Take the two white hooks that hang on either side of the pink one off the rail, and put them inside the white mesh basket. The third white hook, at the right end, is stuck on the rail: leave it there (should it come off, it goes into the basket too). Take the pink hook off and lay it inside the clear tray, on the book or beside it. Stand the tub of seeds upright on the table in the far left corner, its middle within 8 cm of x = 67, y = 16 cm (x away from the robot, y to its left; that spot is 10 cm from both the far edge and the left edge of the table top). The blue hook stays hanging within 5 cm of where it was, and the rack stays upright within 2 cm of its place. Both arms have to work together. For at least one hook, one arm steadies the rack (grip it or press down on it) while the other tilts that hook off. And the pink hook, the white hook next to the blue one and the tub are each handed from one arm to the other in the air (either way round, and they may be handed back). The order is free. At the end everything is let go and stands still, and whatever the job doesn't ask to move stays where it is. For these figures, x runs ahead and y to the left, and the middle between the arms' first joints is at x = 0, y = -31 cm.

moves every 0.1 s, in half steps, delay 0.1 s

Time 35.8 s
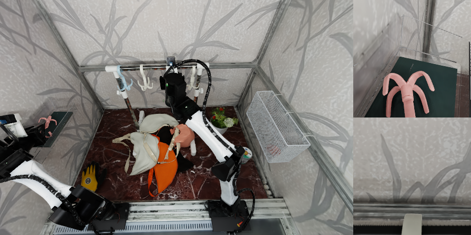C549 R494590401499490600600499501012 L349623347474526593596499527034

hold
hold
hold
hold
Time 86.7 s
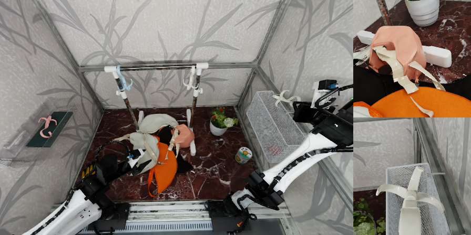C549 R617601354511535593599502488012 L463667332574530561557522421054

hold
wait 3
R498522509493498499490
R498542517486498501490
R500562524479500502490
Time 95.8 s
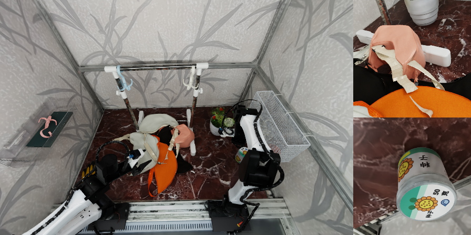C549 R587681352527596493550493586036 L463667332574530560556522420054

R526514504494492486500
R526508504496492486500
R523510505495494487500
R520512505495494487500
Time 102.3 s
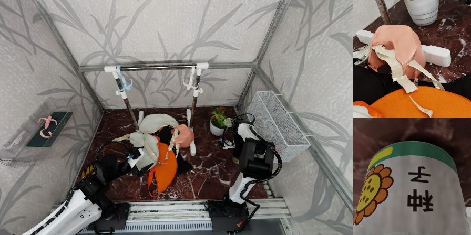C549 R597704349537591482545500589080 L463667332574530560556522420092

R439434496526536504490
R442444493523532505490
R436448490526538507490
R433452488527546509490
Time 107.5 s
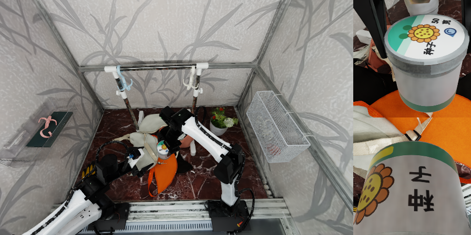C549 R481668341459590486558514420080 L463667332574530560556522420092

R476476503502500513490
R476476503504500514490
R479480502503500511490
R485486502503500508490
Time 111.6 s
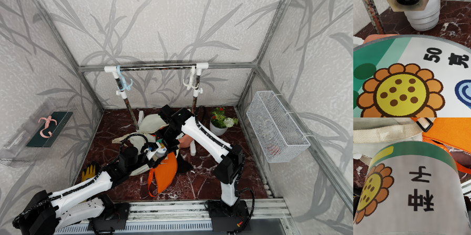C549 R478665341454588487557518420080 L480673344574531560556522420076

L500500500500500500460
hold
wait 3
R500500500500500500514
R500500500500500500514
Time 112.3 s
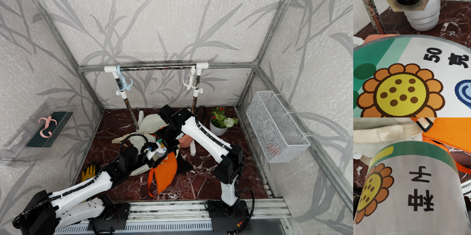C549 R478665341454588487557518420080 L480673344574531560556522420076

R500500500500500500513
L500496500
L500492500
L500492500
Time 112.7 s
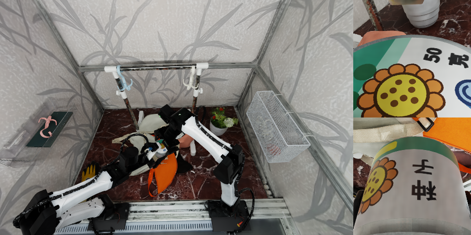C549 R478665341454588488557519420093 L480674344573533560556521420076

L500492500
L500492500
R515504508 L477488484
R528504517 L452484467
R529504518 L447486460
R541506524 L431504475497494500490
R546506523 L425528491490488502490
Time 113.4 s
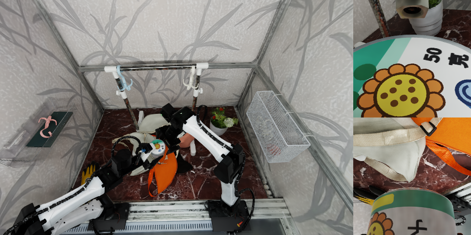C549 R479664344453587489556520420093 L474667340574526562558523422076

R545506519 L426542498487488505490
R533506508 L428538508486484501490
R520506499496496499500 L432532519486484498490
R511506494496496499500 L425530529486478495490
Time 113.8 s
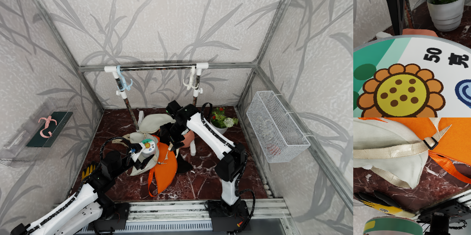C549 R484665348453587490556521420093 L461668342567526570567521428076

R510506492 L448530518487486496490
R511506494 L453526516487488494490
R510506495 L447524520488486492490
R510506495 L429522530488478489490
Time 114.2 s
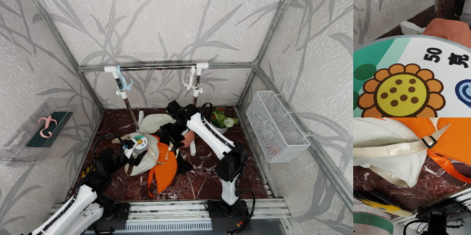C549 R484665348452587488557520420093 L451669348558526577576517437076

R508506497 L450522519491486492490
R506504497 L454522521491488492490
L450520528492486490490
L434520540492480488490
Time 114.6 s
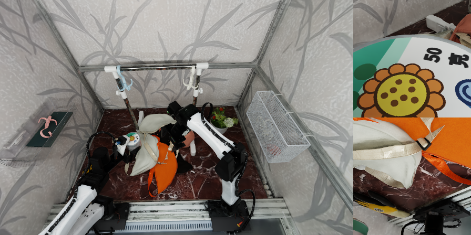C549 R485666347453588487557518420093 L440670353549527583584512447076

L456512528495486490490
L459510530498488490490
L456506536501488490490
L439510550499482489490
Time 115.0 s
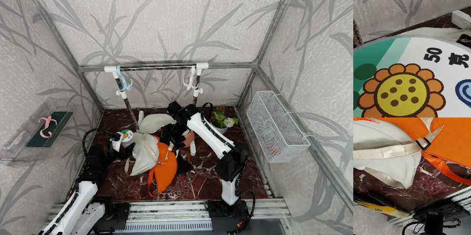C549 R485666347453588487557518420093 L430673359540529587590507457076

L433510556500480492490
L439500558504480493490
L444488562508482494490
L442482569511480494490
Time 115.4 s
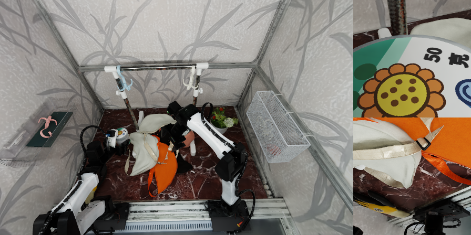C549 R485666347453588487557518420093 L420679367529533590595501469076

L438482574513478495490
L436488577511478497490
L437492578513478498490
L439496579511478499490
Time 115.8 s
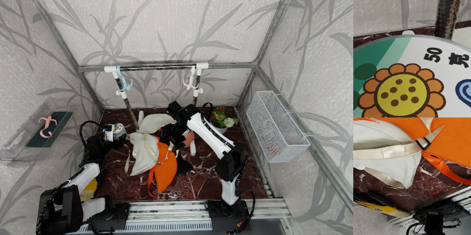C549 R485666347453587487557518420093 L411681377521533592598499478076

L442496579511478499490
L456490557511484499490
L455490559510484501490
L452496562510482501490
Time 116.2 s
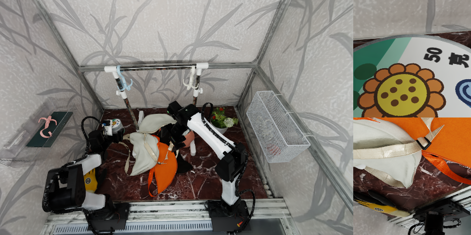C549 R485665347453587487557519420093 L405684387513532594599499487076

L444506576509480502490
L455506556507484501490
L452506553507482501490
L449504559507482501490
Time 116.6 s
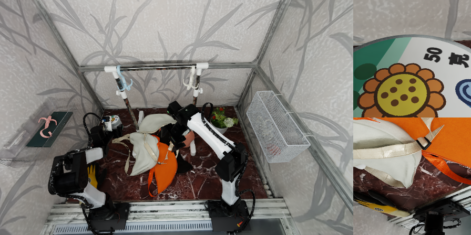C549 R485665347453587487557519420093 L399687397506531595600499494076

L441510576507480501490
L452510556506482500490
L452512553504482498490
L449514556504482498490
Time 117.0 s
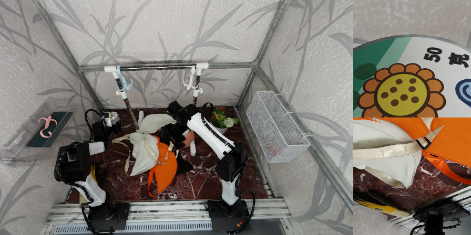C549 R485665347453587487557519420093 L392690407498530595600500502076

L441516574506480500490
L450516552504482501490
L453520549503482500490
L449522553503482500490
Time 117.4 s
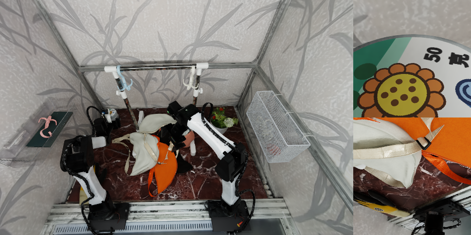C549 R485665347453587487557519420093 L387692417491529595600500510076

L443524572503480500490
L453524549500484500490
L455536543499486499490
L457548547496488499490
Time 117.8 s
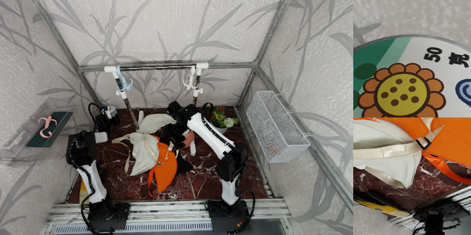C549 R485665347453587487557519420093 L381694427484527595599500517076

L454560563496488499490
L462556541494490497490
L466560534494492497490
L469558534494494497490
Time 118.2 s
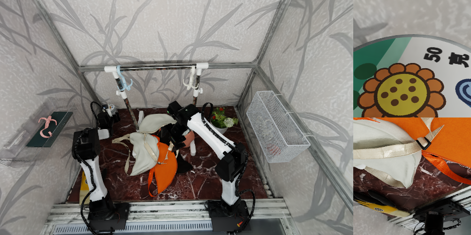C549 R485665347453587487557519420093 L377700436480527594598500520076

L468556541
L470556533
L476556521494498497490
L479550514
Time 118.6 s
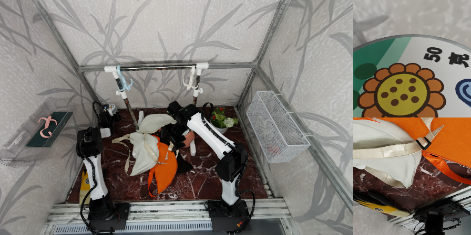C549 R485665347453587487557519420093 L374706442479527594598500521076

L481546509
L485540508
L486532504
L489532501
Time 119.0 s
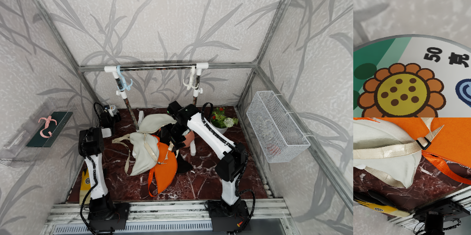C549 R485665347453587487557519420093 L373710444479528594598500522076

L487532499
L487536499
L489536498
L489528498
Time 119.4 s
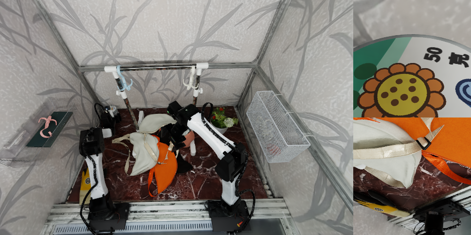C549 R485665347453587487557519420093 L373713444479529593598500522076

L489516501
L489510501
L489510501
L489510501
L489510501
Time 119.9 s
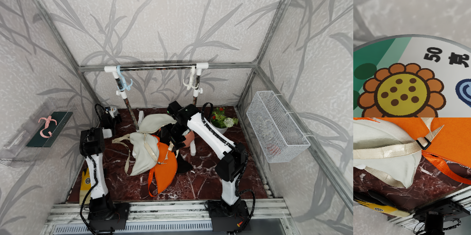C549 R485665347453587487557519420093 L373715444479530593598500522076

L490510499
L493506499
L499506499
L501508499
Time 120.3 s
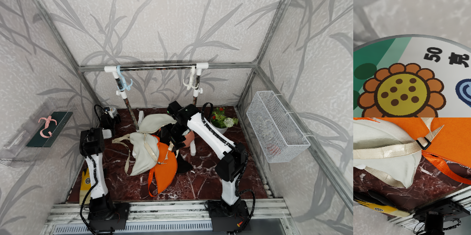C549 R485665347453587487557519420093 L371715444478528593597500523076

L503508500
L503506500
L503506500
L501506499
L503506500
L501506499
L501506499
L501506499
L501506499497500500518
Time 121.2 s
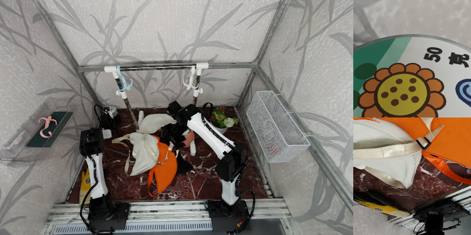C549 R485665347453587487557519420093 L371715444478528594597500523076

L501506499497500500518
L501506499497500500516
L501508496
L501510496
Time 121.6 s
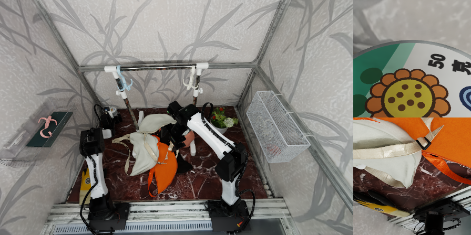C549 R485665347453587487557519420093 L371715445479527594597500522092

L501510496
L503506484
L506502476
L513494447
L516468428
L512436448510498504500
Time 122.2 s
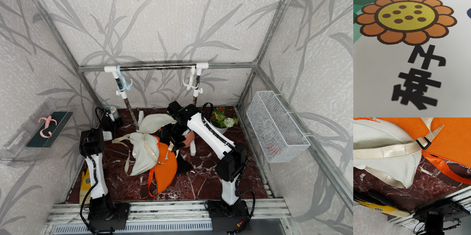C549 R485665347453587487557519420093 L373722439479534592598500522092

L512414446514498502500
L513396441517498502500
L519378417514498502500
L518358414517498505500
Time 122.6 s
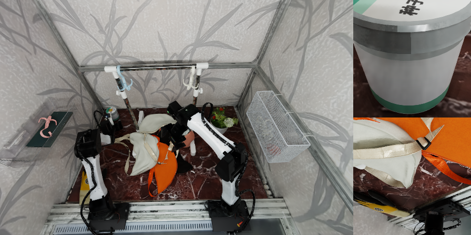C549 R485665347453587487557519420093 L376718427479536591598500522092

L510378447519498503500
L503414476516498503500
L498456496511498502500
L498484493
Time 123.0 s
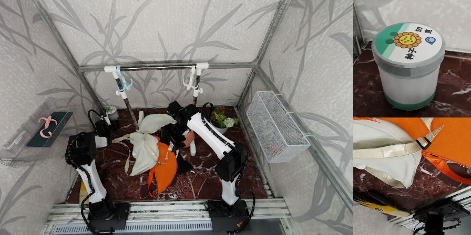C549 R485665347453587487557519420093 L378703419479530593598500522092

L501484493
L500484492
L500482494
L499478499
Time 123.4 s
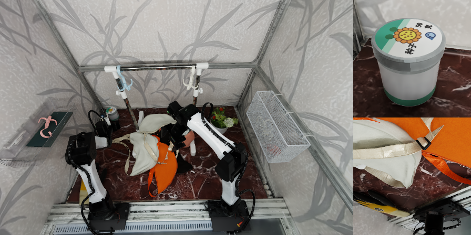C549 R485665347453587487557519420093 L378704418479531593598500522092

L499474501
L499478501
L499488501
hold
